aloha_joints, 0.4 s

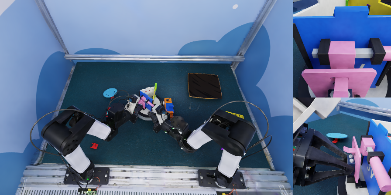R joints 52 105 25 71 2 0, 279 21 114, 66 73 -17, 74 -67 -1, 0. L joints -31 97 23 54 7 4, 337 80 92, 73 -59 -34, -63 -78 -2, 21. Camera -123 27 847, 57 2 -82, 2 -100 0
[-0.541, 1.697, 0.407, 0.940, 0.127, 0.073, 0.22, 0.909, 1.837, 0.428, 1.246, 0.033, 0.008, 0.00]

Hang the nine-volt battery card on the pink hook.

[-0.539, 1.698, 0.405, 0.940, 0.129, 0.073, 0.36, 0.909, 1.837, 0.428, 1.246, 0.033, 0.008, 0.00]
